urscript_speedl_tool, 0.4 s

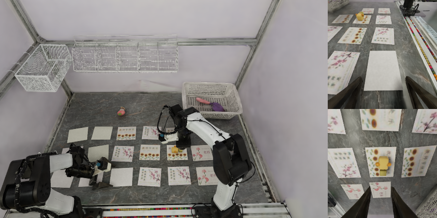R 97 792 410, 1 100 0, -1 0 100, 40. L -248 851 275, 84 55 3, 4 -1 -100, 91. Camera 883, 1 78 63, 100 -1 0

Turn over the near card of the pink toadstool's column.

speedl(in_tool([0.000, 0.000, 0.000, 0.00, 0.00, 0.00]), a=5) # right
rq_move(142) # right
speedl(in_tool([-0.012, -0.001, 0.011, 0.02, 0.00, -0.01]), a=5) # left
rq_move(0) # left
